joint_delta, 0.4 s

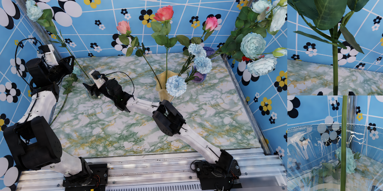R joints 53 161 133 31 -1 0, 454 300 153, 59 80 5, 80 -59 0, 72. L joints 18 91 65 15 35 -20, 487 360 281, 94 -30 -17, -20 -88 44, 27. Camera -88 29 827, 53 -1 -85, -5 -100 -2

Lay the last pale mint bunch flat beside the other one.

R500500500500500500487 L478550548528460491501
